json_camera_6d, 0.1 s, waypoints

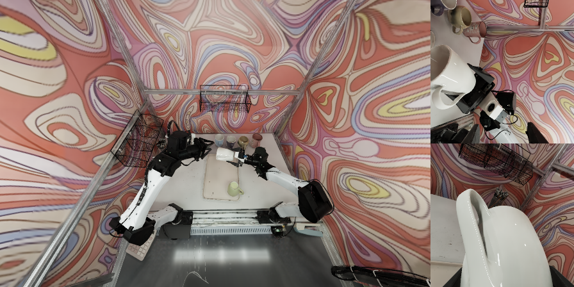R 88 77 758, -95 -18 24, 23 -95 20, 73. L -25 14 617, 75 -19 63, 29 -75 -59, 46. Camera 903, 1 -63 -77
{"right": {"position": [0.088, 0.077, 0.758], "rotation": [-0.188, -0.244, -0.951, 0.231, -0.953, 0.198], "gripper": 0.073}, "left": {"position": [-0.025, 0.014, 0.617], "rotation": [-0.587, -0.627, 0.513, 0.294, -0.755, -0.587], "gripper": 0.046}}

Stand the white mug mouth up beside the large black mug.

{"right": {"position": [0.084, 0.035, 0.708], "rotation": [-0.087, -0.102, -0.991, 0.260, -0.963, 0.076], "gripper": 0.032}, "left": {"position": [-0.025, 0.014, 0.617], "rotation": [-0.581, -0.630, 0.514, 0.301, -0.754, -0.583], "gripper": 0.046}}
